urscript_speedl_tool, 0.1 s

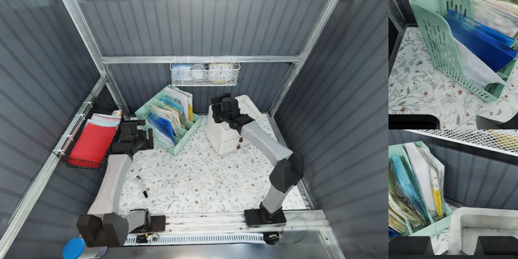R 110 637 593, -38 46 80, 89 -4 45, 14. L -267 675 429, -2 68 73, 100 -2 5, 74. Camera 899, -1 79 62, 100 1 0

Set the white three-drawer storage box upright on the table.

speedl(in_tool([0.003, 0.004, 0.002, 0.00, 0.00, 0.03]), a=5) # right
rq_move(255) # right
speedl(in_tool([0.000, 0.000, 0.000, 0.00, 0.00, 0.00]), a=5) # left
rq_move(0) # left
